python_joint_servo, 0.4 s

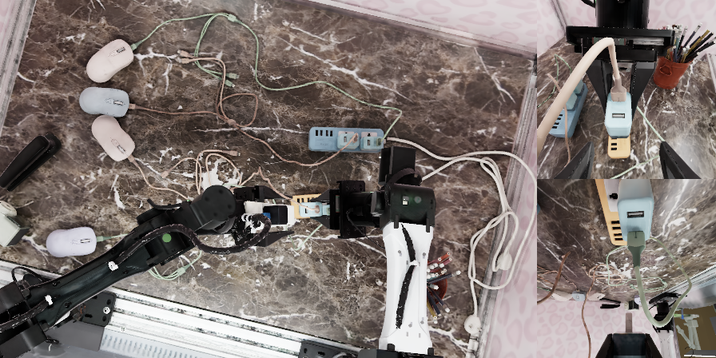R joints 7 107 92 -80 -41 80, 315 -153 170, -17 64 -75, -97 -25 0, 26. L joints -46 97 66 1 26 13, 290 -98 201, 23 -86 -46, -96 -27 3, 60. Camera 305 -52 1169, 4 0 -100, 24 -97 1
right.servo_j([0.122, 1.875, 1.606, -1.404, -0.712, 1.401])
right.gripper.move(0.026)
left.servo_j([-0.801, 1.690, 1.153, 0.014, 0.455, 0.222])
left.gripper.move(0.060)

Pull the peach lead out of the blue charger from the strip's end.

right.servo_j([0.125, 1.859, 1.582, -1.398, -0.719, 1.404])
right.gripper.move(0.000)
left.servo_j([-0.798, 1.646, 1.179, 0.028, 0.469, 0.222])
